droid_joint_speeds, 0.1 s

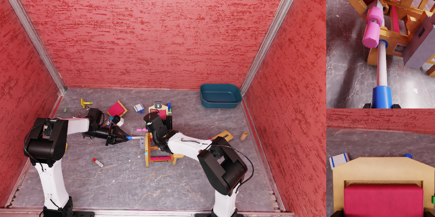R joints 42 106 64 8 34 19, 428 -46 134, 89 4 -45, 6 -100 4, 70. L joints -5 118 66 -26 68 59, 353 114 57, -1 -93 -37, -95 -10 28, 18. Camera -117 -55 872, 63 -1 -78, 1 -100 2

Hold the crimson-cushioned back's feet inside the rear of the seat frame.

[0.00, 0.00, 0.00, -0.01, 0.01, 0.01, 0.34, -0.03, -0.08, -0.19, 0.34, -0.01, -0.25, 0.97]
